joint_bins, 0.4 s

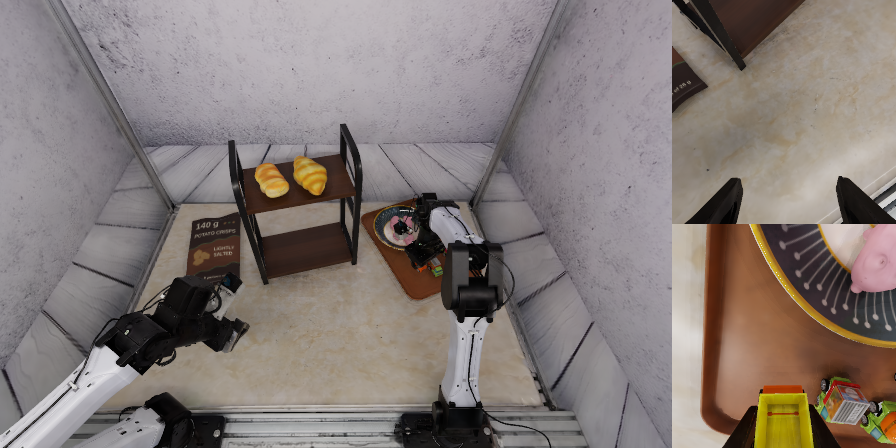R joints 0 125 101 -64 0 -37, 435 -311 64, 6 0 -100, 59 -81 3, 29. L joints -31 48 45 -52 1 0, 200 183 178, 49 -31 -81, -53 -85 0, 66. Camera -130 -59 886, 66 0 -75, -1 -100 -1

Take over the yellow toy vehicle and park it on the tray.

128 131 123 135 128 129 52 128 128 128 128 128 128 195
